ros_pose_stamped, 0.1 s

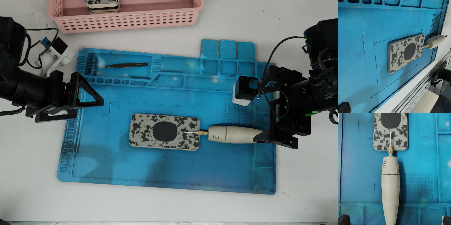R 240 -177 126, 4 50 -86, 100 -10 -1, 86. L 264 155 102, -6 -73 -68, -2 -68 73, 86. Camera -5 -6 859, 32 0 -95, 0 -100 0
right_pose: {position: {x: 0.2404, y: -0.1768, z: 0.1257}, orientation: {x: -0.716, y: -0.647, z: -0.191, w: 0.179}}
right_gripper: {position: 0.0860}
left_pose: {position: {x: 0.2639, y: 0.1551, z: 0.1016}, orientation: {x: 0.917, y: -0.022, z: -0.022, w: 0.397}}
left_gripper: {position: 0.0861}

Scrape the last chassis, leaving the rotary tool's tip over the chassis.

right_pose: {position: {x: 0.2311, y: -0.1785, z: 0.1327}, orientation: {x: -0.707, y: -0.657, z: -0.187, w: 0.182}}
right_gripper: {position: 0.0872}
left_pose: {position: {x: 0.2559, y: 0.1492, z: 0.1250}, orientation: {x: 0.900, y: -0.036, z: -0.019, w: 0.433}}
left_gripper: {position: 0.0872}
